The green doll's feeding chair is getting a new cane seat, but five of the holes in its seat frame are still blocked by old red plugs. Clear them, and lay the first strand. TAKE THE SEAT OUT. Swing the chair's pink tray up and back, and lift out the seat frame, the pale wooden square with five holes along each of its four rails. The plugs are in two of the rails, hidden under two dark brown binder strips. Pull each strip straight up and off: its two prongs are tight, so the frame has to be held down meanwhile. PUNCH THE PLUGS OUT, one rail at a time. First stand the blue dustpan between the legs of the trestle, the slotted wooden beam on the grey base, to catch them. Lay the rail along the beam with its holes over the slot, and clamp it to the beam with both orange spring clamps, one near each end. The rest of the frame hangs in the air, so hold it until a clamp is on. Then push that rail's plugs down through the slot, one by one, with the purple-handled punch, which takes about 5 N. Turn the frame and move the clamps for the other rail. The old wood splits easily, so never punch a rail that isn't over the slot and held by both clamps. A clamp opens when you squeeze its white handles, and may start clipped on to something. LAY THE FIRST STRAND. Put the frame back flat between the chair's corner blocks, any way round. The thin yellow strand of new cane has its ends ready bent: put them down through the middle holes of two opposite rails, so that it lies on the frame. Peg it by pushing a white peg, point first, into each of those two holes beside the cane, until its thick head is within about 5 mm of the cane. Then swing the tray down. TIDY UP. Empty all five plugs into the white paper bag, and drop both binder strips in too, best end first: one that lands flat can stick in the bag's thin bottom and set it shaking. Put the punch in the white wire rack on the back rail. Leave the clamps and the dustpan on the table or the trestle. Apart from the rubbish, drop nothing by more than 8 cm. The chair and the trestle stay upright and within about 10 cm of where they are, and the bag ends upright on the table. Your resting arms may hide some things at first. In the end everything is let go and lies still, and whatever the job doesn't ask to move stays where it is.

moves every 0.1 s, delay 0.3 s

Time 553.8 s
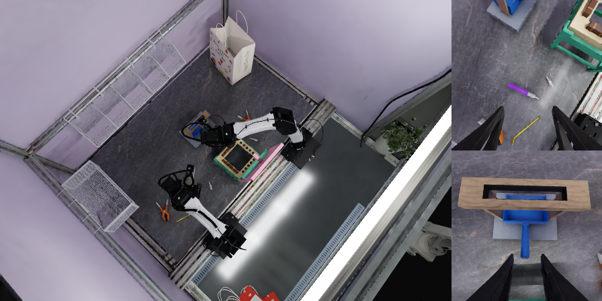C575 R483856365459584536569502572040 L457838297505595532599500484071

R500504500 L439530467459475498505
R500503500 L453523469464478497506
R500504500 L464517471469481497500
R501504500 L483509476477487496500
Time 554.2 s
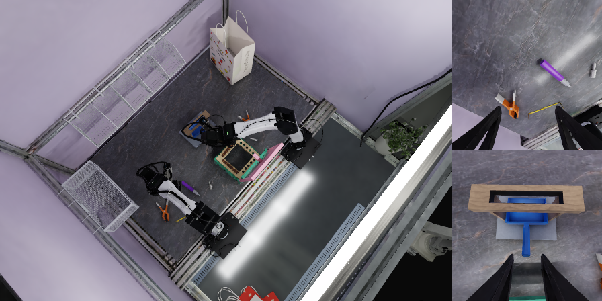C575 R483855365458583536569503572040 L432849294502600492600499508080

R501504500 L495504480483491496500
R502504500 L505501485489494495500
R502504500 L509500489493496495500
R501503500 L510501492495497495500
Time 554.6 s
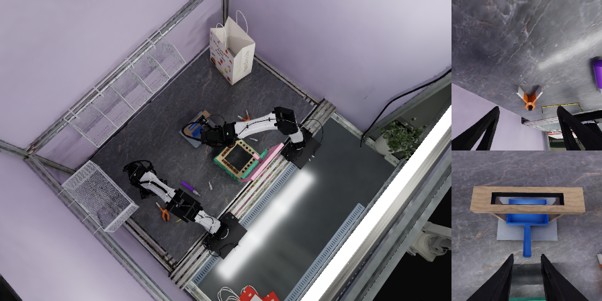C575 R482855365458583536569503572040 L419855291504595470597504523083

L510502493496498495500
L509502494497498495500
L509502495497499495500
L508502496498499496500
